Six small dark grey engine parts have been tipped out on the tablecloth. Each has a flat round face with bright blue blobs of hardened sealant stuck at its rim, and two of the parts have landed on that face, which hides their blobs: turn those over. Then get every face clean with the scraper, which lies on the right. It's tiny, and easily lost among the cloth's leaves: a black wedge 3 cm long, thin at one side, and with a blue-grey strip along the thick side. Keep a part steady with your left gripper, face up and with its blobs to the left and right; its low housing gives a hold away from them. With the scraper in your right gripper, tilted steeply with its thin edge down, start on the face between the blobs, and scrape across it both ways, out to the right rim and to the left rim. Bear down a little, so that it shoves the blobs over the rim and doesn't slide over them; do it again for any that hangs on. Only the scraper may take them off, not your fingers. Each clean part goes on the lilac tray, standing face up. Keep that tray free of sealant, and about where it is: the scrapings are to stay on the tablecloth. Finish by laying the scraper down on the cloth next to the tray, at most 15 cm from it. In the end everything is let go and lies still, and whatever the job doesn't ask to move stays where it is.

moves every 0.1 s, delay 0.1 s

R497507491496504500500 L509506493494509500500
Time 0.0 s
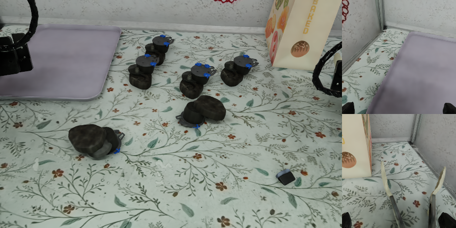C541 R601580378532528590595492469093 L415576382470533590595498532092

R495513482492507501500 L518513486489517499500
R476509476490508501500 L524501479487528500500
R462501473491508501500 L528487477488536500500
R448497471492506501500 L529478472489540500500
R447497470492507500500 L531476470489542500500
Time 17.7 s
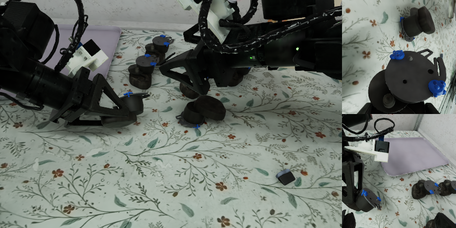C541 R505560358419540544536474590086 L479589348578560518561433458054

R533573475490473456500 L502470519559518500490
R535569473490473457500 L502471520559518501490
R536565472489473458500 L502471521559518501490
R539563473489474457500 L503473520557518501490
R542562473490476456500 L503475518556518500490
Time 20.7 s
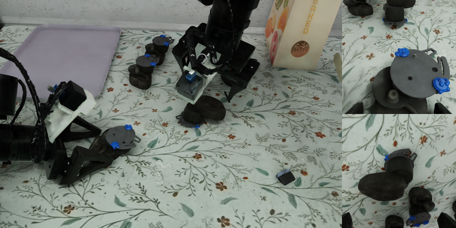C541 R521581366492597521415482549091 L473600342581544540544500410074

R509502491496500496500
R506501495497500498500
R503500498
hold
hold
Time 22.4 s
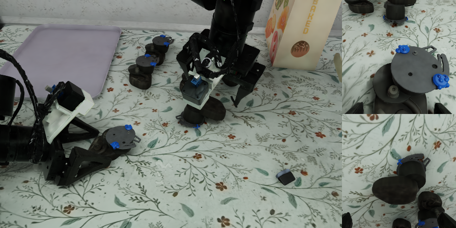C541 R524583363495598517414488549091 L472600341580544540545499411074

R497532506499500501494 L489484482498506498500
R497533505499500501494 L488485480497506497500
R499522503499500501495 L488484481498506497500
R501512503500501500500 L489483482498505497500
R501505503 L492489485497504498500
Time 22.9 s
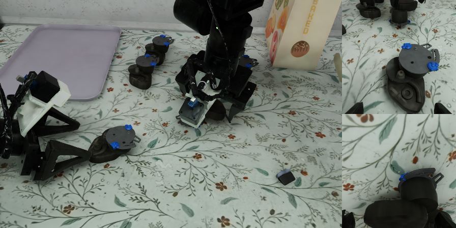C541 R523593364496599516413489548084 L464593339579544542546502411074

R502503502 L495495489497502498500
R503503501 L500499490496503497500
R503504501 L503498492498503497500
R503504501 L505496495499504497500
R503504501 L505494497500503497500
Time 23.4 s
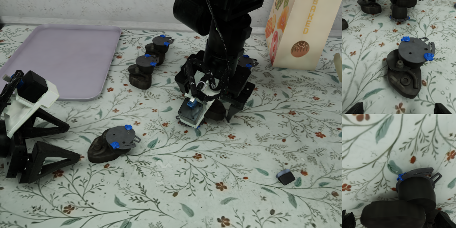C541 R523593365495599517413488548084 L461593337579546541546501411074

R503503500 L504494497500503497500
R502502500 L504494497500503497500
R501502500 L504494498500503497500
L503495499501502498500
L502496500
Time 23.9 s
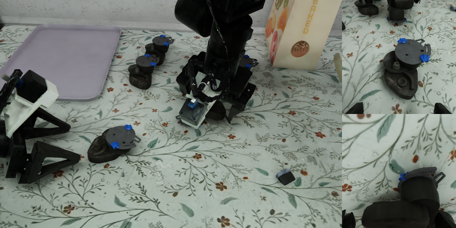C541 R523594365496599516414488549084 L462592337580545540545499410074

L501498500
hold
hold
hold
R500500499500500500460
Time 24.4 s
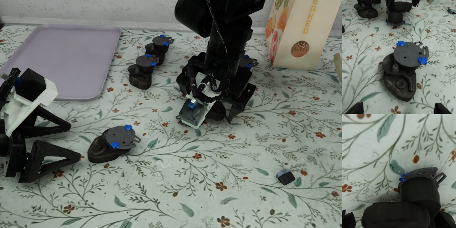C541 R523594365496599516414488549084 L462592337581544539544499410074

R500500499500500500460
R500500499500500500460
R500500500500500500460
R500500500500500500460
R495488507505500502490
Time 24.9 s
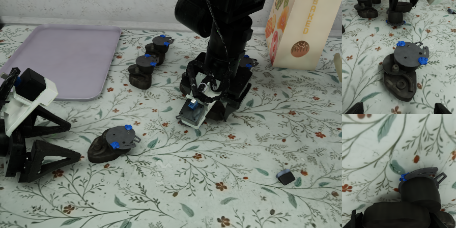C541 R523594365496599516414489549065 L462592337581544539544499410074

R491476515509500505490
R495471508506501504490
R498467502503501503490
R494454499500503510490
R489442497498505517490
R482435500497508528490
R475430504499510537490
R471426508500512543490
R472427506499512545490
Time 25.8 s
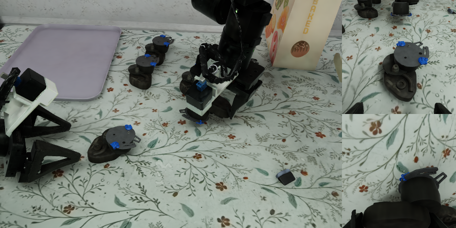C541 R525586361480598505423481561065 L462592337581544539544499410074

R474430502497511544490 L503493500495497495500
R473430501497510545490 L505486499490495490500
R472427501498509546490 L510472502487491485500
R470422502499508548490 L515461503485489480500
R470418504500508549490 L520453508486487477500
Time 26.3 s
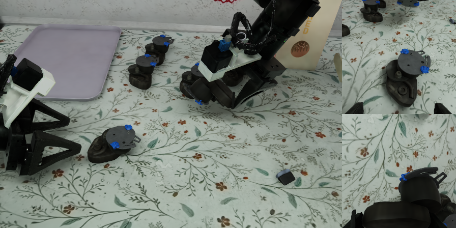C541 R527578358451587501448470580065 L464585339581539543550491414074

R470415504501508550490 L522452511486484476500
R471412504501507551490 L527452512483483472500
R472409503502506551490 L528449517482480470500
R473405504504505552490 L529444521484479469500
R475401503506505552490 L528438525486478468500
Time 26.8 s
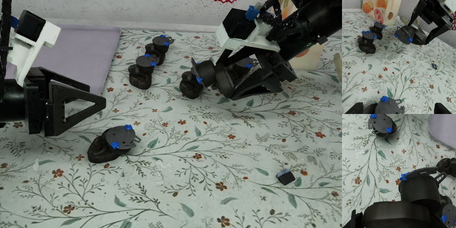C541 R527571357425566507482470594065 L478565340586521547552463423074

R478396502508504553490 L528444527485477469500
R480392501510504552490 L528446529485476470500
R483389500513504552490 L528443529487477469500
R486386499516506551490 L527439528488477468500
R489389495517505550490 L524436525491477467500
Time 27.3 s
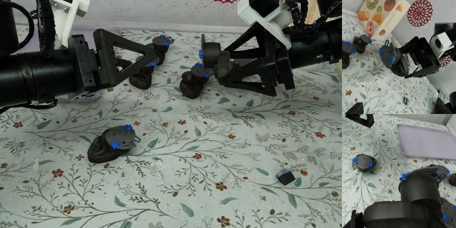C541 R525564357410539522517485597065 L495553343583512554546431444074

R492392490517506549490 L523433523492478466500
R491407489518502541490 L517440519493479464500
R490420489518500534490 L512450517493480463500
R491422491522498528490 L502477512492482467500
R490421495527496523490 L496494508492484471500
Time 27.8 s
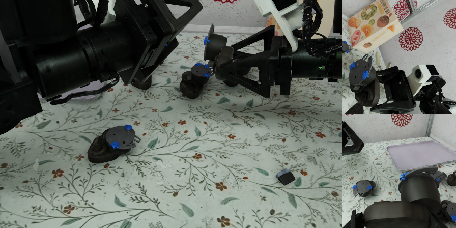C541 R525563354407522530532506595065 L509543346575499566531413463074

R490418501531496519490 L493497505495488478500
R491419502534496517490 L494498502498492485500
R492424501533495515490 L493487502501494488500
R492426500533495514490 L492484501503495490500
R492428500532495514490 L491485501503495491500
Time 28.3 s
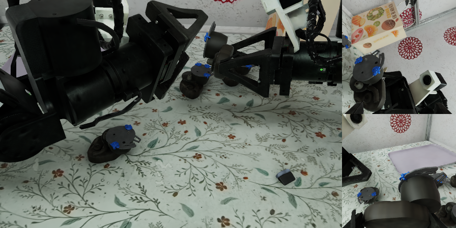C541 R524560355406517531532507594065 L510547347571496571523407471074

R493431499531496513490 L492487501503496493500
R495440499528497512490 L492490501502496494500
R498454499523498510490 L492491501502496495500
R499469501517500507490 L493492501502496495500
R501480503512501505490 L495493500501498496500
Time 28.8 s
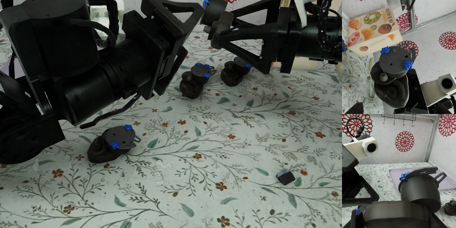C541 R522546354404504527527491596065 L509545347568491573520407470074

R501485504509502504490 L498495500
R501488504508503503490 L499498500
R501490504506503503490
R501494504504502502490
R501497503503502501490
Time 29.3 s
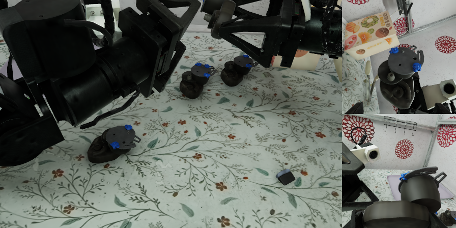C541 R522542354404499527527485595065 L508544347567489573518406469074

R501500503
R501502503
R501503503
R501503503
R501503502
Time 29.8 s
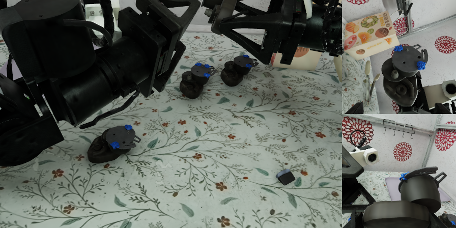C541 R522541354404497528528483595065 L508544347567489573517406469074

R500503501
R500503500
R500503500
R500502500
R500502500
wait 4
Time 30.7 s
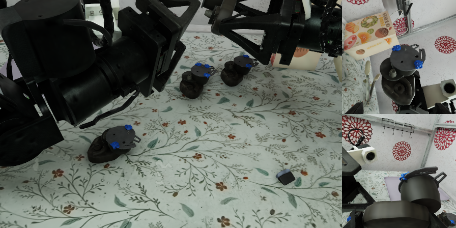C541 R522542355404498528528483594065 L508544347567489573518406469074

L506495502501501499500
L511489504502503497500
L519488512501504497500
L526487518501504496500
L530487522501504496495
L528490524501503497495
L519493519501501498500
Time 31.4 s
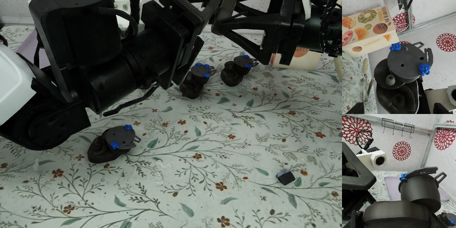C541 R522542355404498528528483594065 L517543352570490571516406471070

L511498515501499500500
L504498509
L503497507
L502495506
L502495506
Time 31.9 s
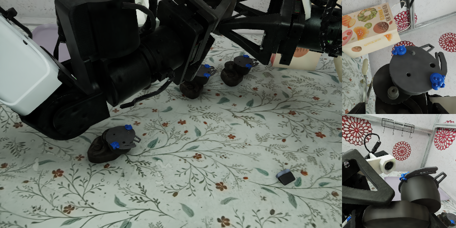C541 R522542355404498528528483594065 L519544354570491571517406471070

L502495506
L502495506
L501495506
L500497504
L500498502
hold
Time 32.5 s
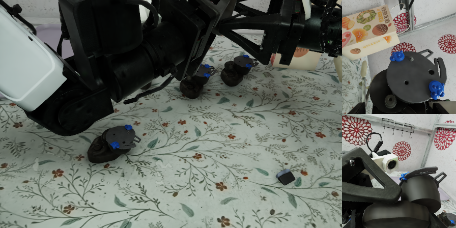C541 R522542355404498528528483594065 L520543356569490572517406471070

hold
L500498499
L500497499
L500497499
L500497499
L500498500
L500498500
hold
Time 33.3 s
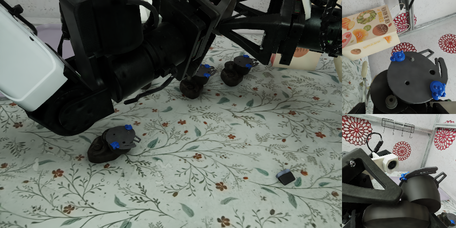C541 R522542355404498528528483594065 L520543356569490571517406470069

hold
hold
hold
L500500500500500500460
L500500500500500500460
L500500500500500500460
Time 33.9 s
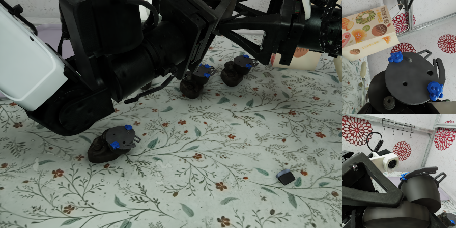C541 R522542355404498528528483594065 L520543356569489571517406470054

L500500500500500500460
L500500500500500500460
R500517498492499497517 L497475497506500493490
R500533496485498494517 L494450495512500487490
R506528491485497494516 L495451495512500487490
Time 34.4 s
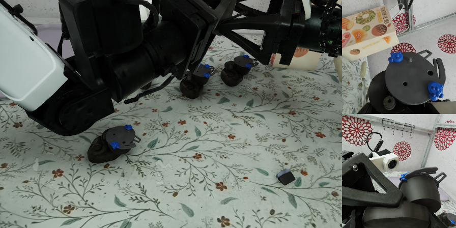C541 R522540354404495528528480594081 L520545356569493572519406472054

R513531487482496493500 L494443494514501484490
R526537483480497491500 L499451491519505488490
R536549482476499489500 L503462488523509493490
R536559484470502485500 L506470488530514499490
R531561485465504483500 L508471488537519502490
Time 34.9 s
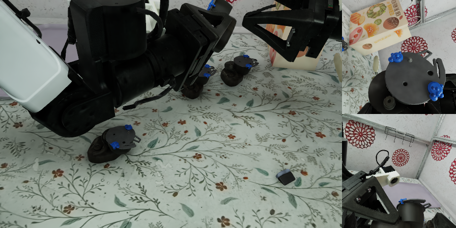C541 R532536350404495528528473592081 L521555356574502567530409470054

R527564485462506481500 L510463492543521502490
R526568485460509480500 L513453495548523501490
R526568484459510479500 L515454496548524501490
R528567480459511479500 L519458498547526503490
R529566478459512478500 L520460500547526503490
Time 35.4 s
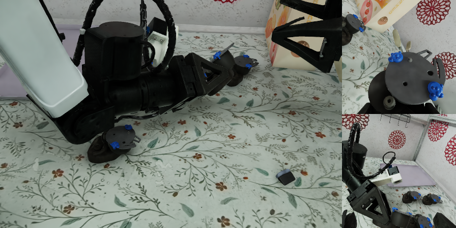C541 R541540348408513538535477591081 L523574358587517546542427447054

R530567475458513477500 L520466501546527504490
R528569473456514476500 L519474502544527506490
R526571471455515475500 L518483502542527508490
R524577470451516474495 L517488502541527510490
R522582469448518474495 L517492503539527510490
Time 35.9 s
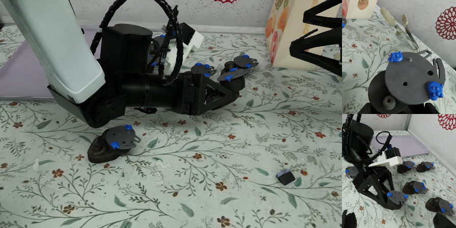C541 R549547348422539549548485587080 L526584360593527524534455417054

R519581467449519473492 L517493504538527510490
R519578465450520471495 L517493505536527509490
R520572463452521470493 L517491505533524506490
R522568462454521469495 L517490504529523503490
R523565460456521469493 L515487504525520500490
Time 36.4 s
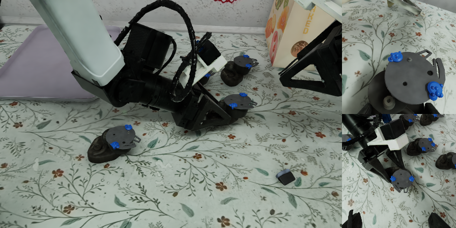C541 R548562346444571543560499580068 L529596362589545511519487403054

R525565458457521468500 L515485504522517497490
R526563457457521466494 L512482501518514493490
R528560455458520465500 L510486498515510491490
R530557454459520464493 L508488496510508490490
R533554452459519463495 L507490494506507491490
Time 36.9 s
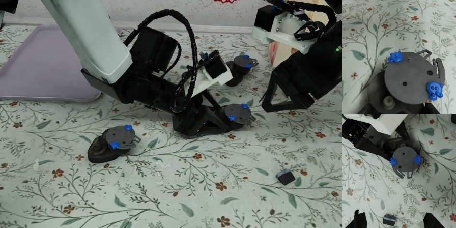C541 R546574345468591527573504569059 L529600363588547508508501400054

R534550451460518463493 L503499493502504496490
R535546450461516463500 L499509491498502500490
R534538451466512469500 L501507492
R533531452470508474500 L503504493498502499490
R534523450473504479500 L502504494
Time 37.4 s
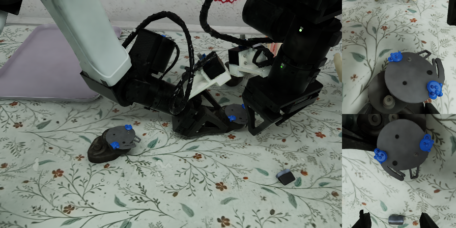C541 R544588345492599508584502554051 L529600363589545507507501400054

R533520448474502481500 L502504494
R531513450477500484500 L502504494
R531511450477500484500 L502504494
R531511450477499484500 L502504494
R531511451477499484500 L502504494
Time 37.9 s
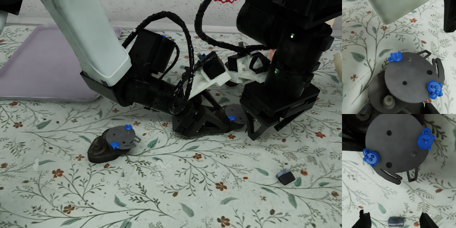C541 R545590344496600505586501551051 L529600363589544507507501400054

R531510452478499485500 L501504495
R529508455479499486500 L501504496
R526504461482498488500 L501504496
R523500468485499490500 L501504496
R520498473488499491500 L501504496
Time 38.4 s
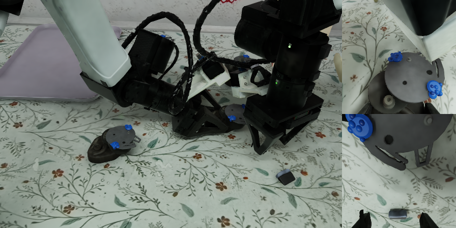C541 R548594338502600494585502552051 L529600363590544506506501400054

R519497480491501492500 L500504496
R517496485493502493500 L501504496
R515497489495502494500 L500504496
R512497492496502495500 L500504496
R508498495498501496500 L500504496
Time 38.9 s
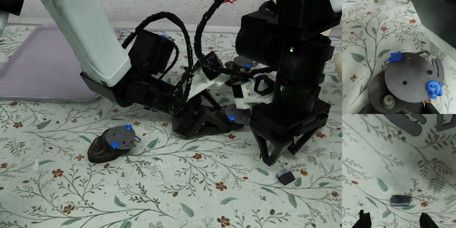C541 R550593333506599487585502553051 L529600363590544506506501400054

R505498498 L500504496
R503499500 L500504496
R501499502 L500504496
R501499503 L501504496
R500499503 L500504496
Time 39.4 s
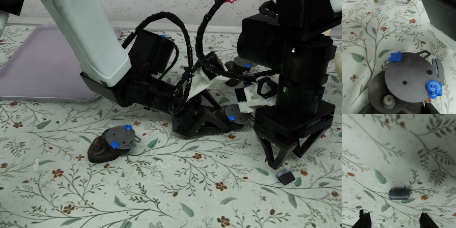C541 R552593331509598484585501553051 L529600363590544506506501400054

R500499503 L500504496
R500499502 L500504496
R499499502 L501504496
R499499502 L501504496
L500504496
L500504496
L501504496
R497501506507501505500 L500504496
R495503510513501509500 L501504496
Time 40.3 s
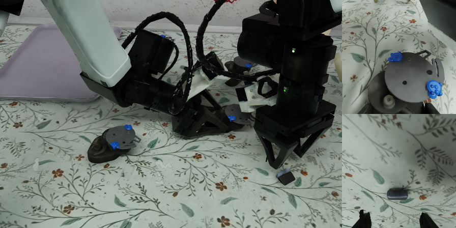C541 R552593332508599485585500552051 L529600363590544506506501400054

R496508509520501513500 L500504496
R496512508524501515500 L500504496
R496517506523500514500 L501504496
R494519506521500514500 L500504496
R494517503514499509500 L500504496
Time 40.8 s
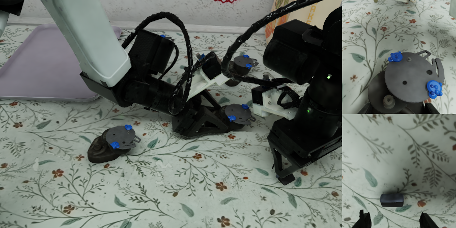C541 R555598330496600507586500550051 L529600363590544506506501400054

R494514500507498505500 L501504496
R492507503505498503500 L500504496
R492504504504498503500 L500504496
R494504503503499502500 L501504496
R495503502502499502500 L501504496
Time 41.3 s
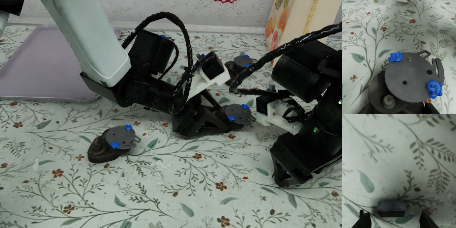C541 R555601329493599512586500551051 L529600363590544506506501400054

R495503502 L500504496
R495503502 L500504496
R496502501 L500504496
R497502501 L500504496
R499501500 L501504496
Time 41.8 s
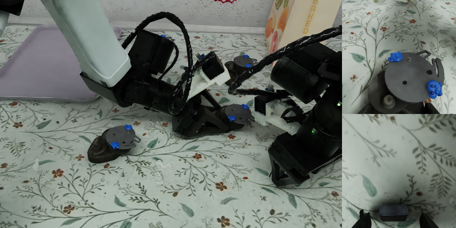C541 R554602330491599513586500551051 L529600363590544506506501400054

L501504496
L500504496
L501504496
L500504496
R500501499500500499460 L500504496
R500501499500500500460 L500504496
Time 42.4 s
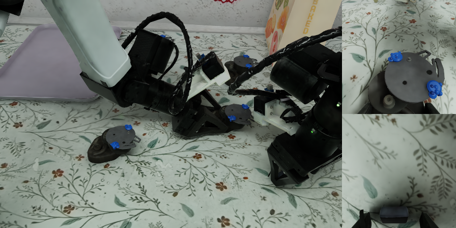C541 R554602330491599513586501552032 L529600363590544506506501400054

R500500499500500500468 L500504496
R501500500500500500472 L500504496
R501500500500500500472 L501504496
R500500500500500500472 L501504496
R507498494497497499490 L500504496
R514496488495494498490 L500504496
R523492488494489498490 L501504496
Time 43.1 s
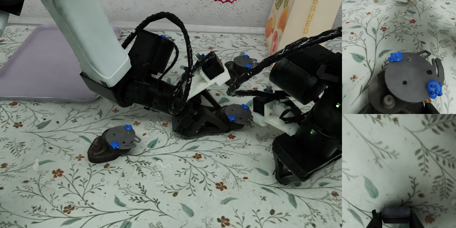C541 R555602329492599513585500553029 L529600363590544506506501400054

R530487490495485499490 L501504496
R532487496497480500490 L501504496
R533490498498474500490 L500504496
R531490503499470499490 L501504496
R529489508501467499490 L500504496
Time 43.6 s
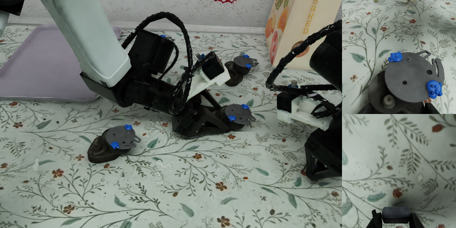C541 R569598330492599510576499566029 L529600363590544506506501400054

R524492509499464499490 L500504496
R521494511498462500490 L500504496
R516496512498459499490 L501504496
R514496512498456499490 L501504496
R511495514499453498490 L500504496
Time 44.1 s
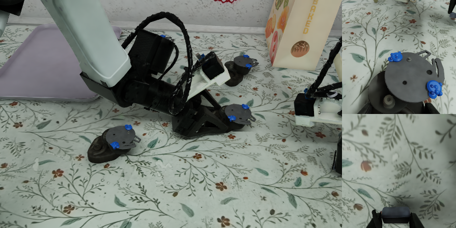C541 R579598334493600504544499590029 L529600363590544506506501400054

R510495516499452496490 L500504496
R509496516498451496490 L500504496
R509497515498451495490 L500504496
R509497515498453496490 L501504496
R508498514498455496490 L500504496
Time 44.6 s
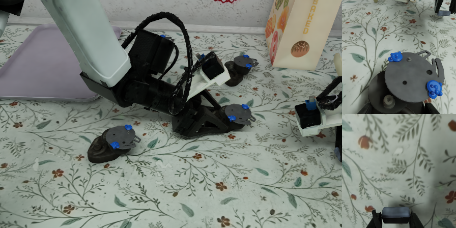C541 R582598342497600501490499599029 L529600363590544506506501400054

R506500517500463496490 L500504496
R505503521502469497490 L500504496
R504508513501479498490 L501504496
R504513504499485498490 L500504496
R504511498498492499490 L500504496
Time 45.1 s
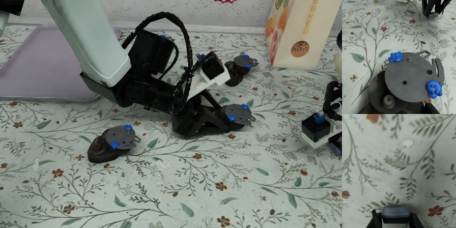C541 R583601347499600501456499590029 L529600363590544506506501400054

R504509494497496499490 L500504496
R503507493497498499490 L500504496
R503507493497498499490 L501504496
R503507493496499499520 L500504496
R503506492496499499520 L500504496
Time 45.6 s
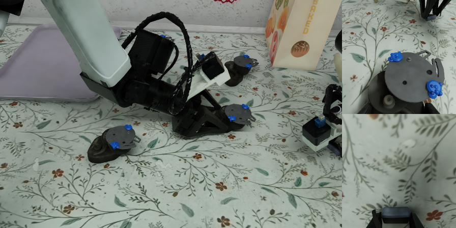C541 R583602347499600501454499589030 L529600363590544506506501400054

R503506492496499499518 L500504496
R503502494497499499500 L500504496
R503501496 L500504496
R502500496 L500504496
R502488495498503499500 L501504496
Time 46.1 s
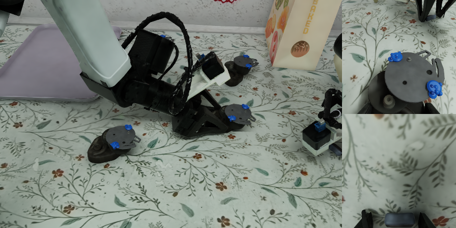C541 R583603346500600500453500588047 L529600363590544506506501400054

R502476494498506499500 L500504496
R503467495499515497500 L500504496
R502462499503523495500 L500504496
R501469500504534492500 L500504496
R501476498505542490500 L500504496
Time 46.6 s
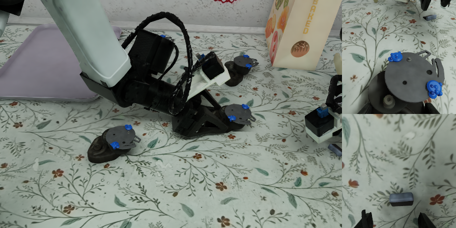C541 R585596346503600499465502594048 L529600363590544506506501400054

R499484497504545488500 L501504496
R500487497504547487500 L501504496
R500487499507547487500 L500504496
R501489500508547488500 L500504496
R501490501510547488500 L500504496
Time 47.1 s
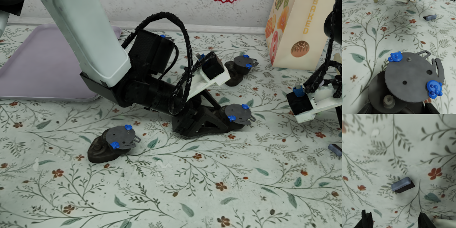C541 R584591344518598498520499598048 L529600363590544506506501400054

R500490502513546488500 L501504496
R499491503516545488500 L500504496
R499492503518545488500 L500504496
R501494502519544488500 L500504496
R502496501520544488500 L501504496
